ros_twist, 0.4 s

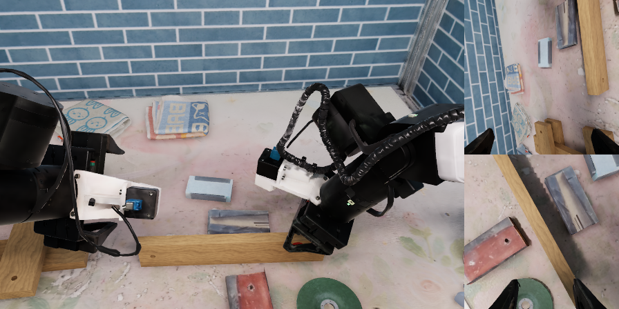R 227 -115 103, 18 42 -89, 90 -44 -2, 54. L 232 139 186, 66 -39 -65, -67 10 -74, 93. Camera -124 1 561, 75 -4 -66, -3 -100 3

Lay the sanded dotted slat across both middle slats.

right_twist: {linear: {x: 0.043, y: -0.024, z: -0.004}, angular: {x: 0.09, y: -0.06, z: 0.60}}
right_gripper: {position: 0.054}
left_twist: {linear: {x: -0.002, y: 0.005, z: 0.028}, angular: {x: 0.22, y: -0.27, z: 0.07}}
left_gripper: {position: 0.094}
